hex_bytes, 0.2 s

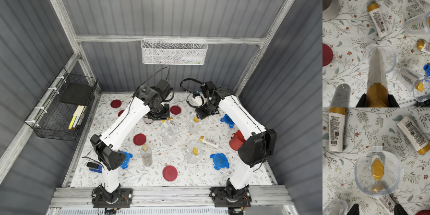R 239 692 504, -10 96 26, 89 -4 46, 37. L 13 615 431, 24 94 24, 97 -24 -6, 25. Camera 893, 1 78 63, 100 -1 0

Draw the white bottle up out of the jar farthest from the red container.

80580380D8008008009E28017F97F5800800800DC4
